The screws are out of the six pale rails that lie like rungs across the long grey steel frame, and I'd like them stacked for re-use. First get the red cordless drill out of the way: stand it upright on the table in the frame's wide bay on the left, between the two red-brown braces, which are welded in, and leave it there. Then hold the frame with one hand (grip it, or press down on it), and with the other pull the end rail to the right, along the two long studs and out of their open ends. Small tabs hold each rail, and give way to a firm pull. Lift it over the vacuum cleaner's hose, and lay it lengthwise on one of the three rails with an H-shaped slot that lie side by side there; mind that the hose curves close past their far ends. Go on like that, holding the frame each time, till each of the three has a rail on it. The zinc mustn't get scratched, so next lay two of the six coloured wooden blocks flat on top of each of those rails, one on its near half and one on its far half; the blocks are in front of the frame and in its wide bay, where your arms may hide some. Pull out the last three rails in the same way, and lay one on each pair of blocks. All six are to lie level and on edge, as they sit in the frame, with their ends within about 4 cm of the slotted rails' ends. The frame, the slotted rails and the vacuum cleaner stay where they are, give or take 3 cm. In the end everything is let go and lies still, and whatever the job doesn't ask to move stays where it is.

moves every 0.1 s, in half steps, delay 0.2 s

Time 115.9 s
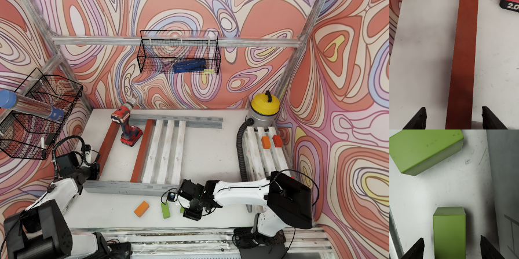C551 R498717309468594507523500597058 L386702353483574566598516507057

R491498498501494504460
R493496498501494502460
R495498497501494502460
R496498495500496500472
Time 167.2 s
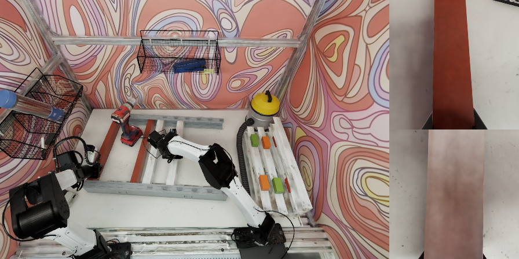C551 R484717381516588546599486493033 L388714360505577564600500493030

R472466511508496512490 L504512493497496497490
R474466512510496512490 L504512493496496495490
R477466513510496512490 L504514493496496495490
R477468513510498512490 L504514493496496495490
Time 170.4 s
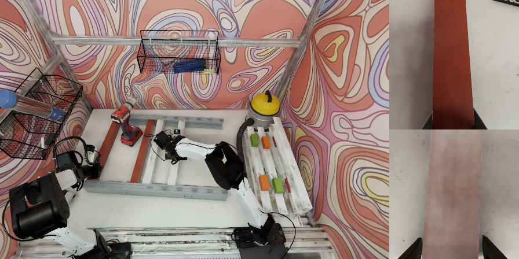C551 R484717380503587549600499495062 L388714360505577564600500493030

R497494503 L504512493496496495490
R497494503 L504512493496496495490
R497494503 L504512493496496495490
R497494503 L504512493496496495490
R497494503 L504512493496496495490
R497496503 L504512493496496495490
L504512493496496495490
L504512493496496495490
L504512493496496495490
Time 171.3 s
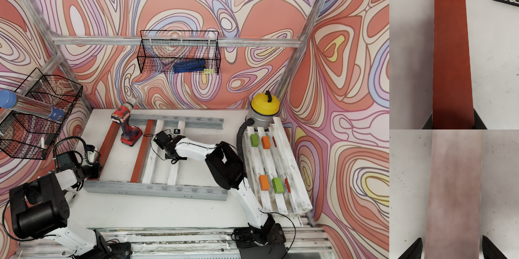C551 R484716380503587550600500494062 L388714360505577564600500493030

L504514493496496495490
R505500494492502500500 L504512493496496495490
R505498490482504501500 L504512493496496495490
R503494495483506505500 L512538469483494493490
R502494501485506507500 L519562444469492488490
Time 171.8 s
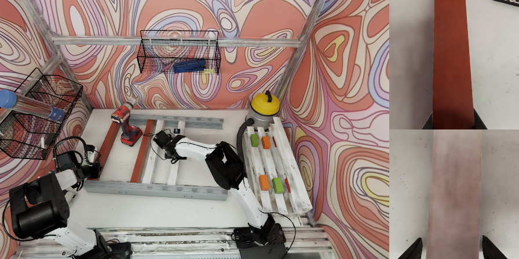C551 R484716380503587549600500494062 L388714360505577564600500493030

R505504496489504503500 L523576430462492486490
R504510493490500501500 L529592416456492484490
R503512491491500498460 L529590416456492484490
R502512491492498500460 L529590416456492484490
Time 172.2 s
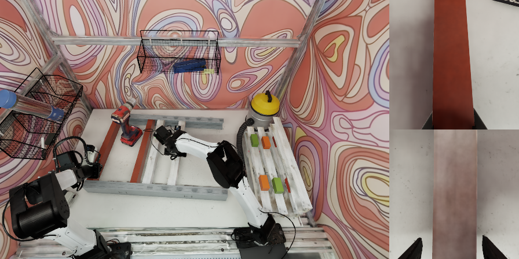C551 R484713382502589545600503491062 L388714360505577564600500493030

R500510494494500500460 L528590419456492484490
R500510494494500502467 L528588419456492484490
R501508496494500502467 L528588419456492484490
R501508496494498502467 L528588419456492484490
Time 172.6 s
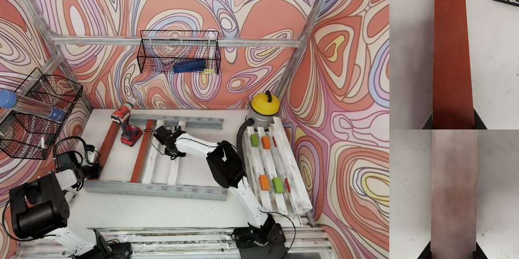C551 R484713381502590545600502491035 L388714360505577564600500493030

R555510490493498485490 L519586423459490487490
R609510486491496469490 L507582427460486491490
R638510488494496473490 L507562448472490492490
R658508492498496478490 L509542468483494493490
R666506490499498482490 L507526481489496493490
R668504489498498480490 L505510494497496497490
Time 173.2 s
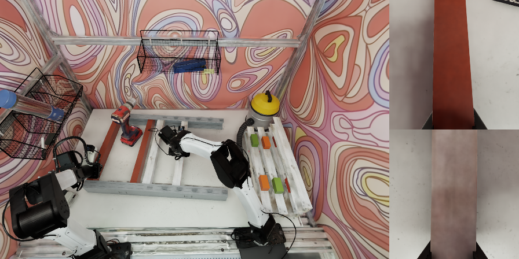C551 R491713381501590544600502492035 L388714360505577564600500493030

R680504488498498473490 L504512493496496495490
R500500500500500500490 L500500500500500500490
R500500500500500500490 L500500500500500500490
R495498504 L486500496499496504490
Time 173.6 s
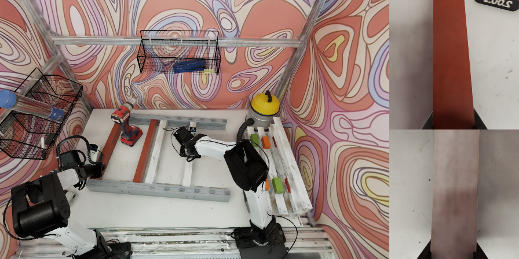C551 R501713380494588547599510493035 L392714362509576564599497489030

R504500501 L488500495499496504490
L488500495499496504490
R496482507509498495490 L460504485494486514490
R490466516513498488490 L431508473489476524490
R480462523514498485490 L419506472492472528490
R470458532516498485490 L410502471492470530490
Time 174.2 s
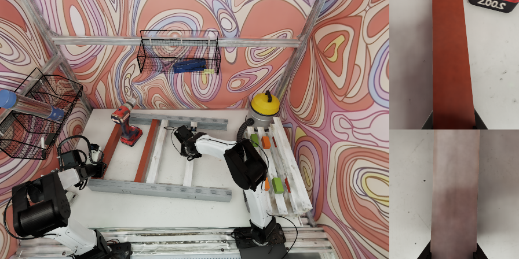C551 R501713380497590544599507493035 L393714362510576565599496488031

R468458533518498490490 L409502469492468530490
R474458531517500495490 L417500468492470528490
R481460529518502497490 L426500468493472525490
R480458529520502498490 L428500467493472525490
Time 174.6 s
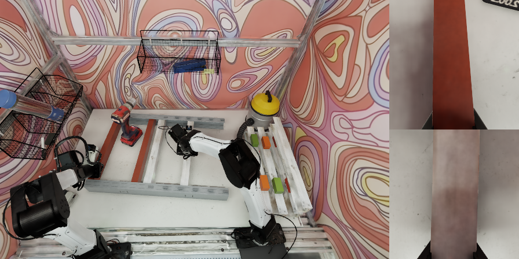C551 R497713382500590543600503494035 L388714361506576565600499492030

R483460528520502498490 L433500470492474523490
R487464527518502499490 L435498471494474523490
R491466526519502501490 L436498473494476523490
R493468525519502501490 L438498475494476521490
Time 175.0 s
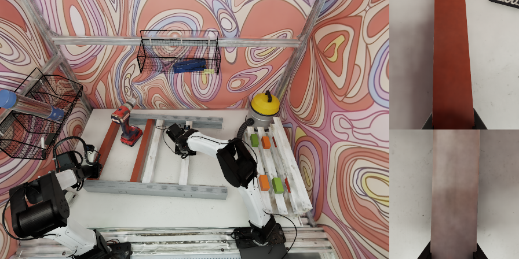C551 R496713382501590543600501495035 L387714361505576565600500493030

R497480511511500497490 L470512469491484511490
R501490496504498493490 L500526465485492500490
R501490496504498493490 L497526463485492500490
R499488498507498494490 L495524464485492500490
R499488498507498494490 L495524464485492500490
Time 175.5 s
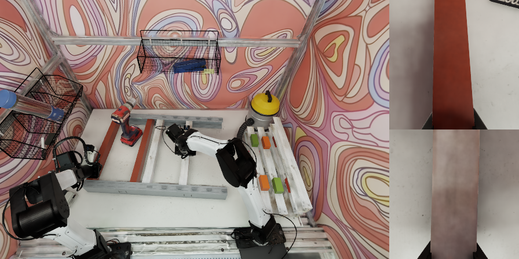C551 R496713382502591542600501495035 L387714361505576565600500493030

R499488498507498494490 L495524464486492502490
R499488498507498494490 L495526464486492502490
R499486498507498494490 L495526464486492502490
R500488500505498496490 L495524464485492500490
R499488504506498498490 L496524466485492500490
R500488506506500500490 L496524466485492500490
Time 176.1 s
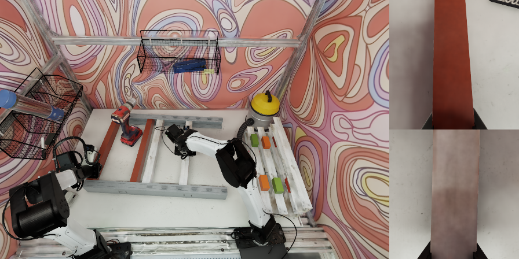C551 R496713381503591542600499495034 L387714361504576565600500493030

R500488508 L496524466485492500490
R498488507 L498524465485492500490
R498488507 L498524465485492500490
R498490507 L496524466485492500490
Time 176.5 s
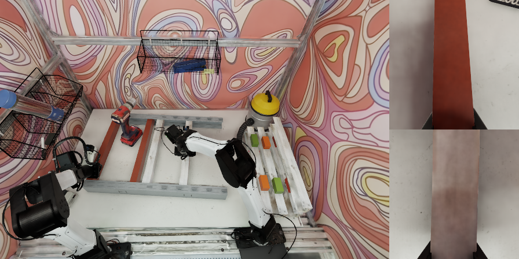C551 R496713381504590543600498495034 L387714361504576565600500493030

R498490507 L498524465485492500490
R498490507 L496524466485492500490
R497490505 L496524466485492500490
R499490504 L496524466485492500490
R499490504 L496524466485492500490
R502492506 L496524466485492500490
R501492504 L498524465485492500490
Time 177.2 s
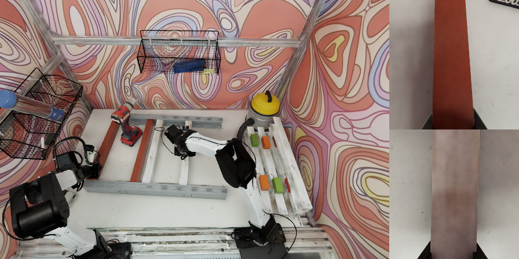C551 R495713381504590543600498496034 L387714361504575566600500493030

R499492504 L496524466485492500490
R499492504 L496524466485492500490
R501492504 L496524466484492501490
R499492504 L496524466484492501490
